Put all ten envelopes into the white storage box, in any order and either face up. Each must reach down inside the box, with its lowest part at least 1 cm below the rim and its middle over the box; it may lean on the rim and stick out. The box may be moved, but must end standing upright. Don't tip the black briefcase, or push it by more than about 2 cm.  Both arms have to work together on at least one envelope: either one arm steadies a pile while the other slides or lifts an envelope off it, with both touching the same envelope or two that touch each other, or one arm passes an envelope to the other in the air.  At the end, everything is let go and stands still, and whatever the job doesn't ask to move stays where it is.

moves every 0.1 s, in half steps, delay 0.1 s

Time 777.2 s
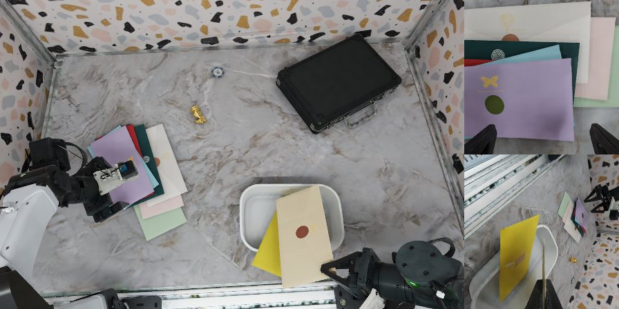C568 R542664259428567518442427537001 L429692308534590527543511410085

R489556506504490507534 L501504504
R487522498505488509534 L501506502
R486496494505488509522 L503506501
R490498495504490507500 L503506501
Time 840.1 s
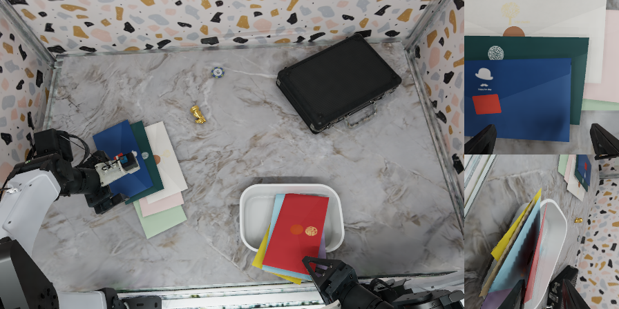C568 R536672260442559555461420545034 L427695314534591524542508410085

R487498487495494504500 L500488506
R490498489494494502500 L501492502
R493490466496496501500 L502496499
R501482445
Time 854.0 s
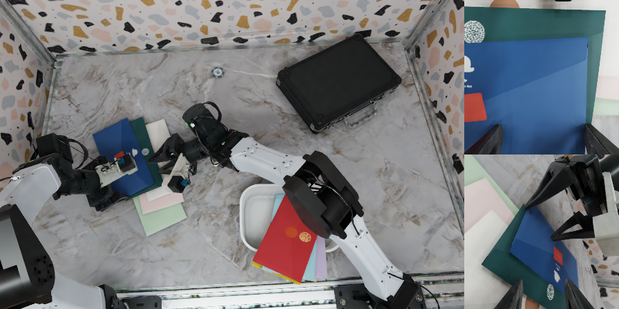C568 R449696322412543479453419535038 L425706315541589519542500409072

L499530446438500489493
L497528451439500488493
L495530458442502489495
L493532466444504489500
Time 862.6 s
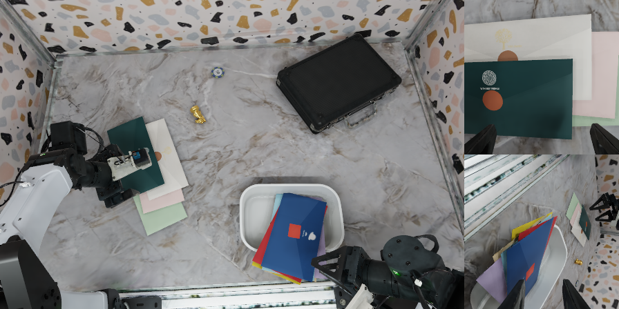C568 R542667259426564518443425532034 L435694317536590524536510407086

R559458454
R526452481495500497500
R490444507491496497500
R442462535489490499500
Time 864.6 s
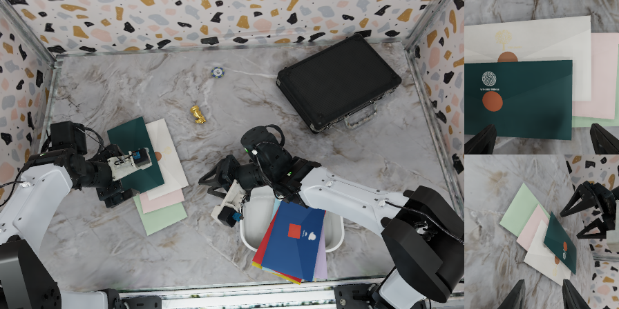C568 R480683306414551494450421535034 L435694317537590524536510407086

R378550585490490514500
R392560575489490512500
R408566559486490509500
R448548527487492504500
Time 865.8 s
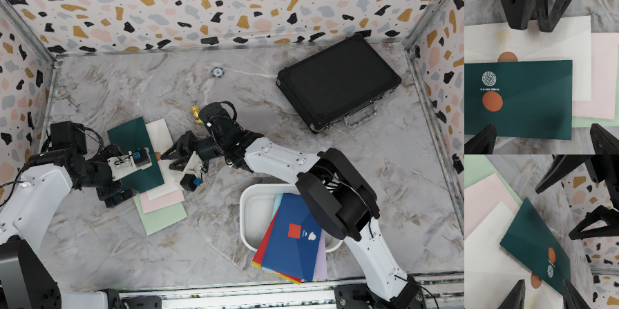C568 R456694324410542485456418535034 L435694317537590524536510407086

R503512495
R501506497
hold
hold
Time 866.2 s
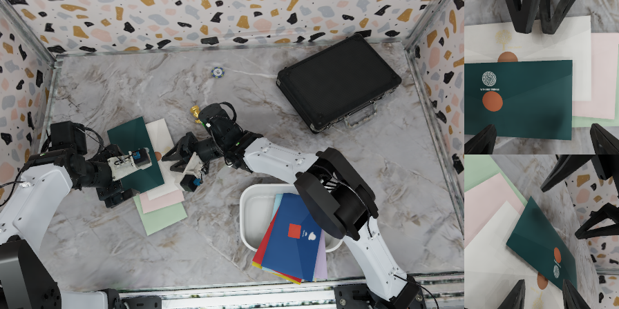C568 R457696324411543484454419537034 L435694317537590524536510407086

hold
L488516495
L477534493
L480554492
L492568488
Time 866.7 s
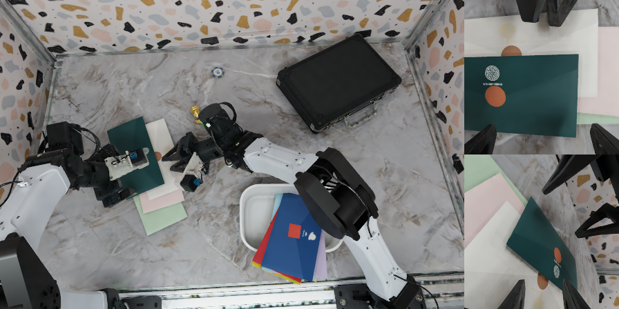C568 R457696324411543484454419537034 L432696317536590525538511408086

L505554490
L504536494
L504520499
L503518497
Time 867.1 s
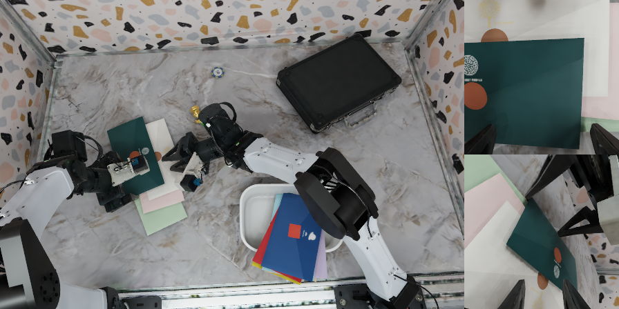C568 R457696324411543484454419537034 L431703316536590524537509408086

L502520493498504501500
L501522491496504499500
L499518496494502500500
L497514503493502498500
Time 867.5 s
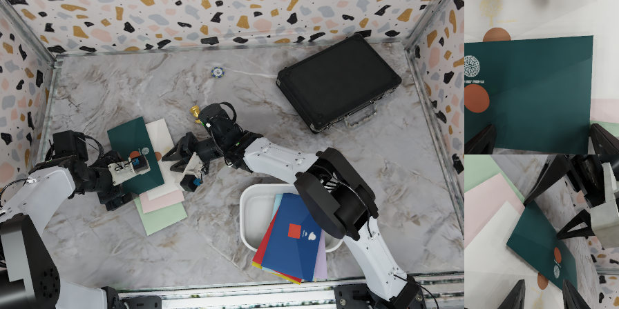C568 R457696324411543484454419537034 L431705317536590524537510408086

L498524492482502497500
L496538476472500498500
L499544463470500499500
L499550450469500502500
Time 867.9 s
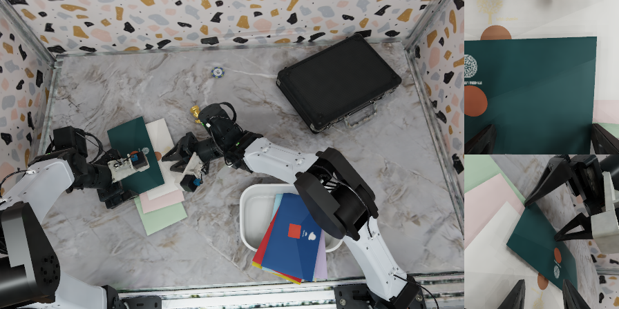C568 R457696324411543484454419537034 L431706318539590519537504407086

L500552441470500503495
L503554436470500503495
L505554429468500504491
L505556425466500505492
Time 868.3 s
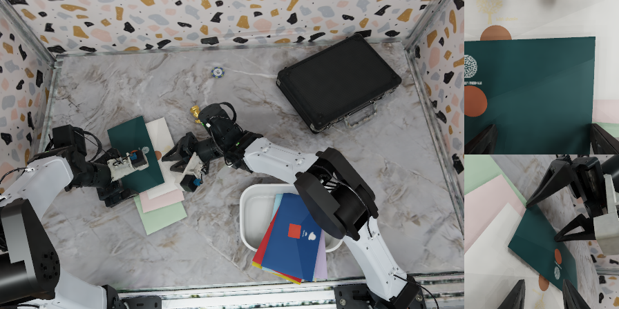C568 R457696324411543484454419537034 L431705318541589519537503407082

L506552427461500502489
L503548430456498501492
L501542437449498498495
L497538446444500497500
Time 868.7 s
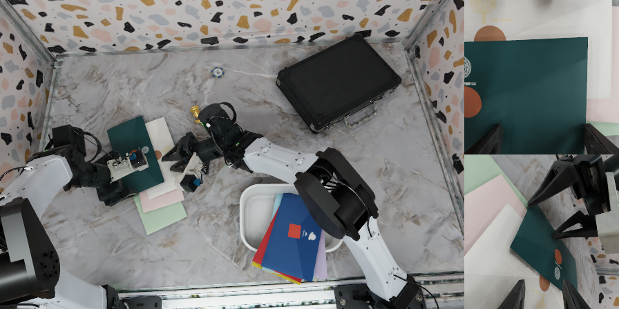C568 R457696324411543484454419537034 L431705317543589515537498407073

L497534453441500494493
L499534456443502493493
L496536461443502493495
L494536468448504494500
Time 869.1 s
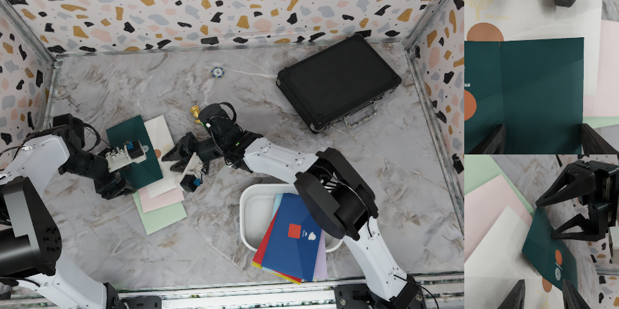C568 R457696324411543484454419537034 L432703318550587497536476410067

L493540471448504494494
L493544473452506494494
L493546477452506494495
L492548482454506494500
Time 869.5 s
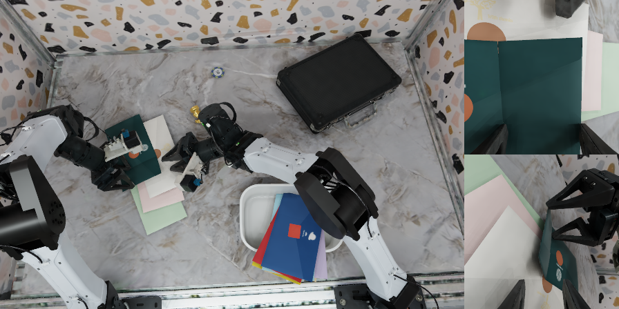C568 R457696324411543484454419537034 L431702319557580481533457416064

L491550480464506499500
L493554477476508504500
L492558475484508509500
L491560478487508511500
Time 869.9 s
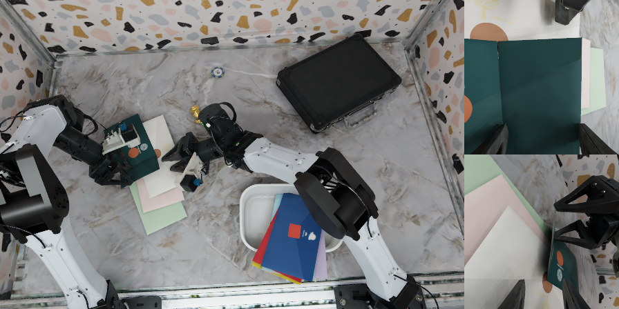C568 R457696324411543484454419537034 L431701319561575474531448421063

L491560478487508511500
L491560478487508511500
L491560478487508511500
L491560478487508511500
R485502500498502501500 L491560478487508511500
R472506498494504500500 L491560478487508511500
R457506497494504500500 L491560478487508511500
R449504498496504499500 L491560478487508511500
R450504501 L491560478487508511500
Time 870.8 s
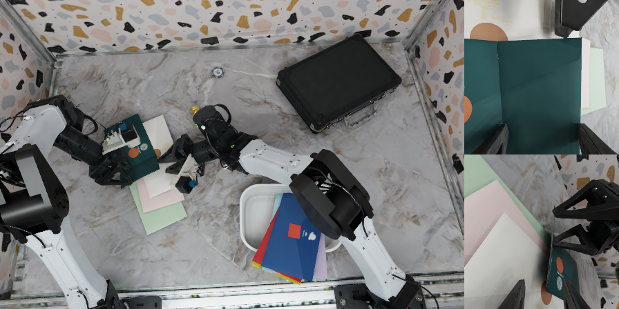C568 R453696322411542482455419538034 L431701319561575474531448421063

R456502506497506499500 L491560478487508511500
R464506507497508497500 L491560478487508511500
R473512509496508495500 L491560478487508511500
R482514508496508493500 L491560478487508511500
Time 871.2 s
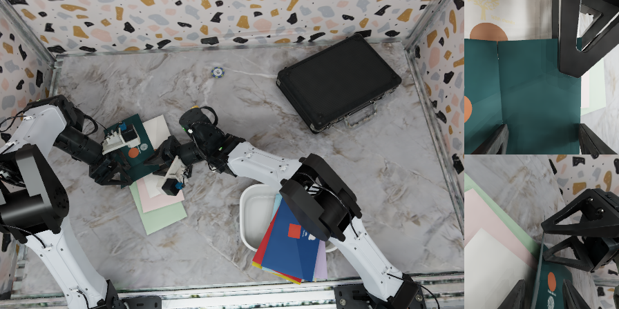C568 R445695321410540482456418537034 L431701319561575474531448421063

R486512509496508493500 L491560478486508509500
R493510511496508495466 L491560478487508511500
R497510511498506494466 L491560478487508511500
R497506511499506496486 L491560478487508511500
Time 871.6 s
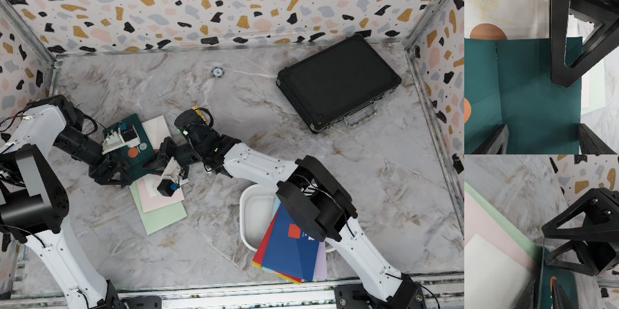C568 R443696320411541482455420539008 L431700320561575474531447421063

R497504511 L493562477487510511500
R497504511 L493562477487510511500
R497502511 L493562477487510511500
R497500509 L493562477487508511500
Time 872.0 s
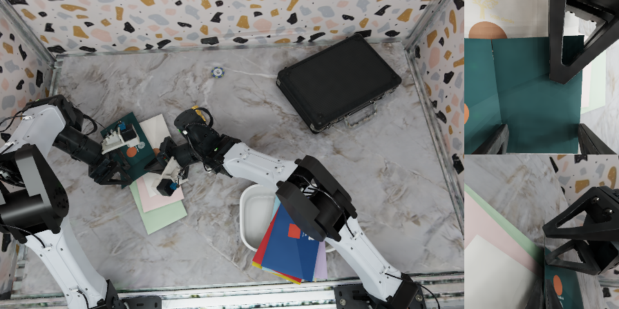C568 R443696321411542482454420539001 L431700320561575475532447421062

R499496509 L493562477487508511500
R498486507 L496512487505504509511
R498478507 L497460499521500506511
R509448510529492505500 L480432492531500511521
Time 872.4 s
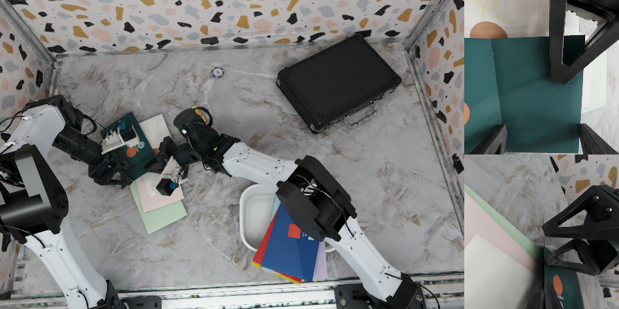C568 R443696321411542482454420539001 L431700320561576476532449420069

R522422510554478510500 L464406486537502516514
R555404514556476511500 L469422481525502513507
R578380521550478511500 L481452479513504508500
R600370512534486508500 L499488477499506503500
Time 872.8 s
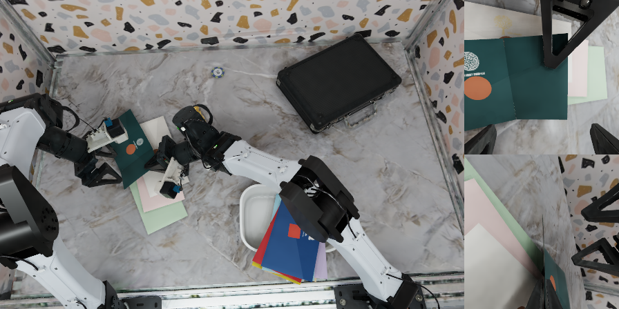C568 R445692321412545484452414520001 L426689321556582492536466413086

R613378499518492505500 L505500475494506500500
R612398458506498498500 L539506477504506513500
R605412422500502494500 L572512477517506526500
R609418400498506492500 L596516484534504533500
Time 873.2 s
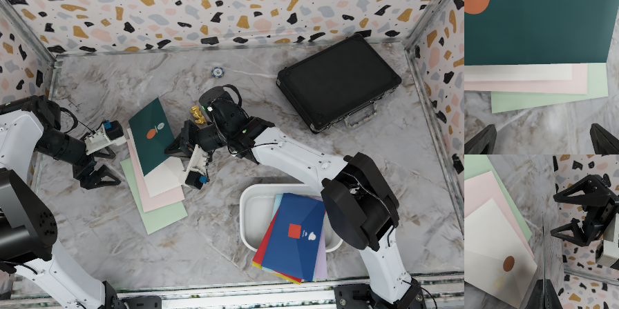C568 R462677323412547489452413511001 L428690318554584491536468412086

R611416393499508492500 L597512509551498536500
R611424395499512492500 L586514525560488529500
R609432400498514492500 L580518533564480522500
R611448401494516489500 L549508541550480513500
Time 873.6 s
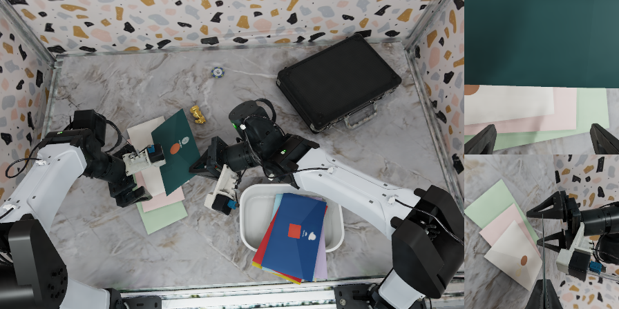C568 R478666307414551493448415513001 L446694312541591505533490406086

R614462403494516487500 L519494546536482507500
R616466402494518489500 L497486549522484503500
R617474401494518487500 L492490534515488501500
R621486400492518488500 L493492519509492501500
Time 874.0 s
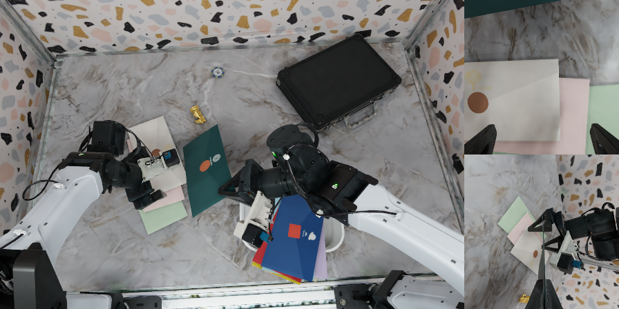C568 R495658293416555500446418517001 L451695315537591520537505407086

R622496402491518486500 L494492513507494502500
R626508401489520485500 L496494506505496503500
R626514401489520485500 L497494503
R633522398489522485500 L498496501
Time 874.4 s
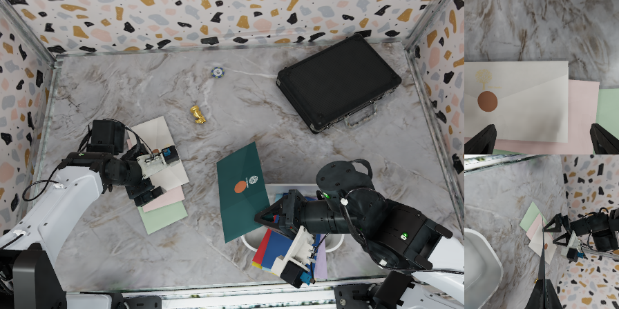C568 R513652278418557508445419521001 L451694317536590523540508409086

R643532395488522483500
R635536404488522481500
R626542414487524479500
R584544448486520481500
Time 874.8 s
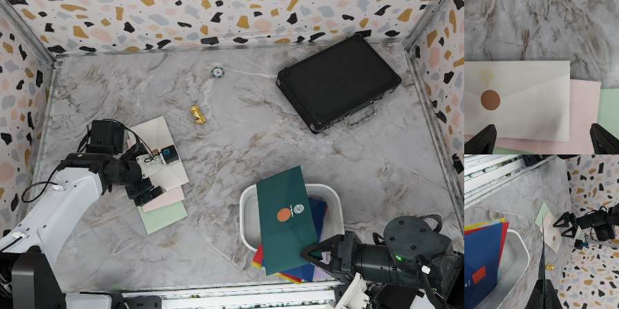C568 R532650262420558515446419524001 L450694318535590524540509409086

R552542479486518483500
R529530505490518489500
R516520505494512496500
R511512501497506499500
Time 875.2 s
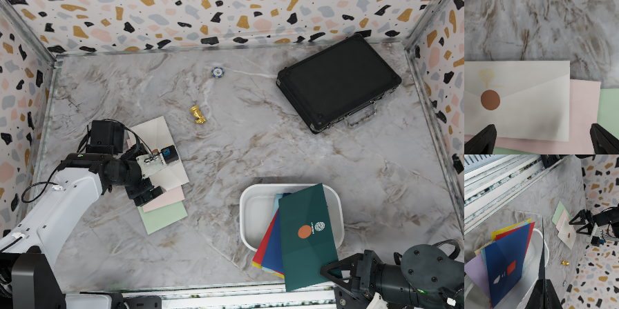C568 R539654256425564516442424530001 L450694318535590524540509409086

R506510500
R506508498
R504506499
R502504499
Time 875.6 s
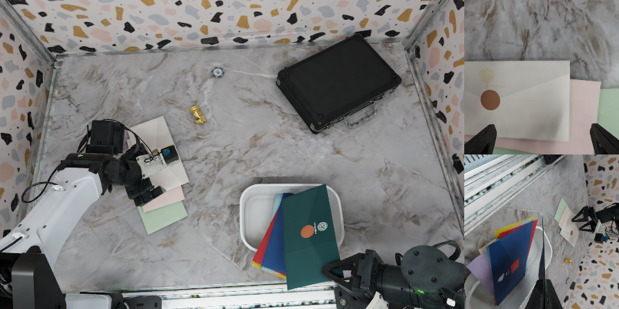C568 R541655257426565518442425532001 L450694318535590524540509409086

hold
hold
R499498496
R497498497
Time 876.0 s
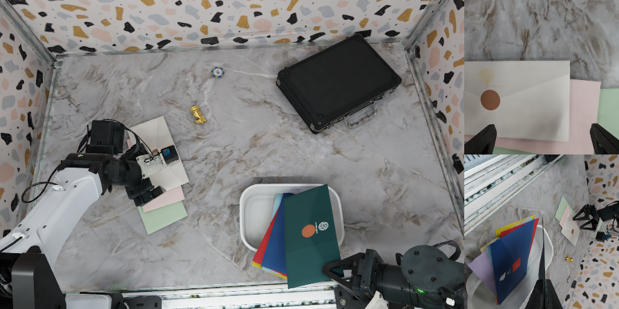C568 R541655257426565518442425533001 L450694318535590524540509409086

R497498497
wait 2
R498520501 L499498503500502500500
R499542503 L498498507500506500500
R499558504 L498496507502506499500
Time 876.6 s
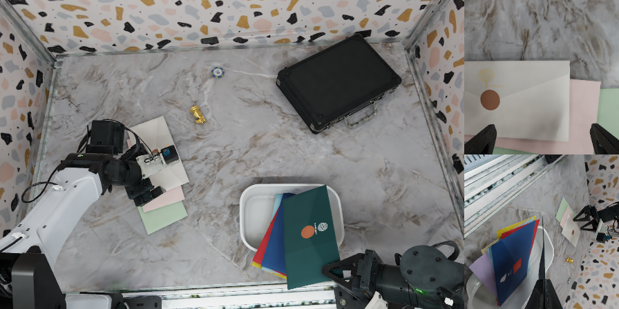C568 R541657257426565517442426533001 L450694317535590524540509409086

R498558507 L499496509
R494530506504500505534 L501496510
R493508504504498505534 L503496510
R491490505504498507522 L503496510
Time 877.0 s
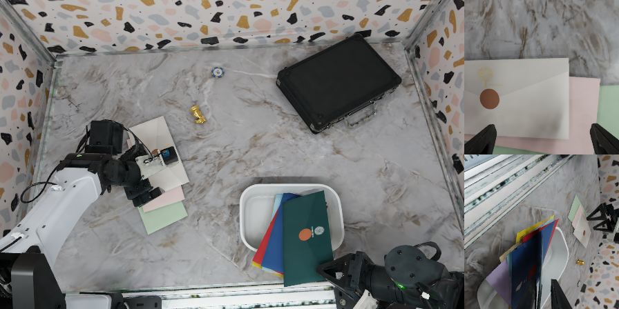C568 R542667257427566517441427534034 L450694317535591524539509408086

R493490504 L503496510
R494492502 L503496510
R496494501 L502498508
R515484489
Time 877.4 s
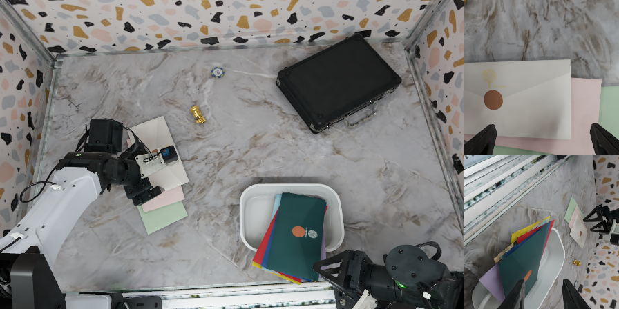C568 R541666257426565517442425533034 L450693318535590525538510408086

R534472476 L500504500
R551462463 L500504500
R561458460
R529450493493506492500
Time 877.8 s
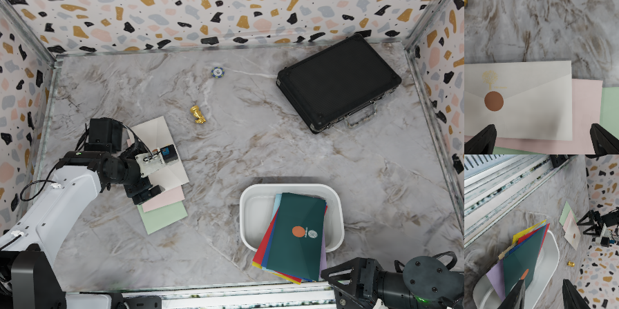C568 R544661252422561515444422528034 L450693318536590524538510408086

R498442532490514489500
R453462563488512489500
R419488549487484494500
R398518543490470501500
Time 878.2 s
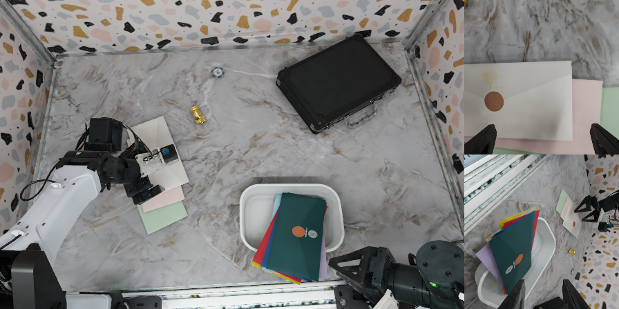C568 R543654259428567520443427538034 L450693318536590524538510408086

R390528556492474509500
R387538568494478513500
R388538576496482514500
R387532580497484518500
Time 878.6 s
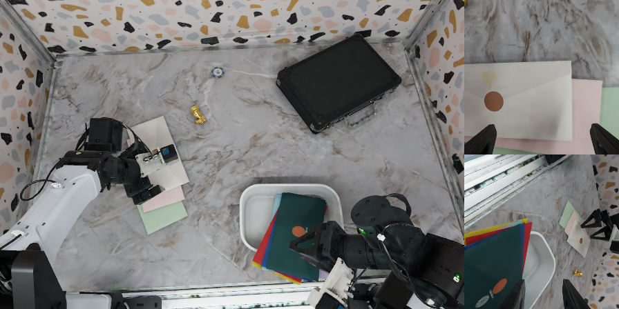C568 R526663269428570504437432538034 L450693318536590524538510408086

R388530582498486520500
R391530585498486520500
R391522587500486521500
R391514594502488525500
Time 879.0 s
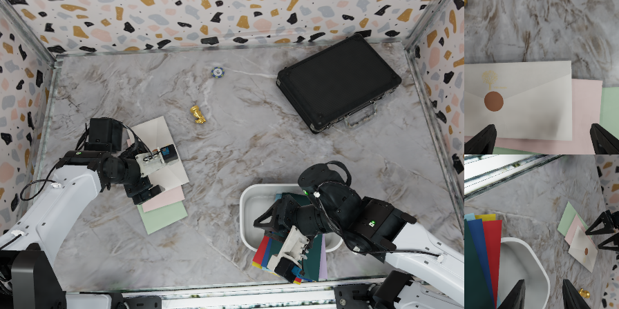C568 R512674280427569496436434539034 L450693318536590524538510408086

R390514596502488527500
R395520597500488525500
R396524596499488523500
R403528596498488526500
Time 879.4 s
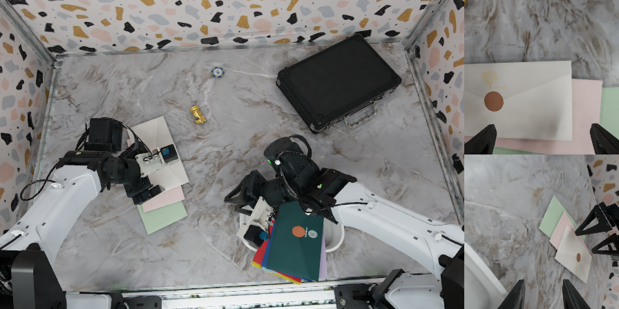C568 R496681295422562491440430538034 L450693318536590524538510408086

R407530595498488526500
R408540601496488527500
R406548606495488525500
R417552596495490525500
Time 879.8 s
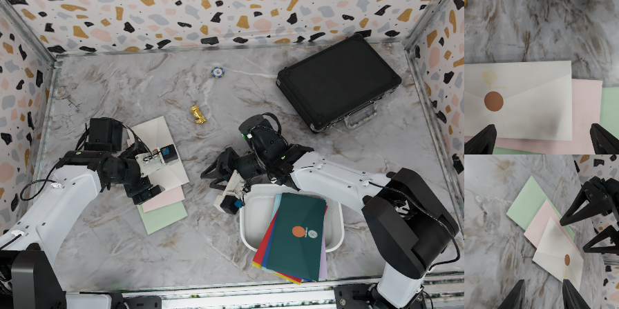C568 R481689312416553487446424536034 L450693318536590524538510408086

R431556581495490523500
R460536544495492516500
R479516519495494510500
R492500501494496506500
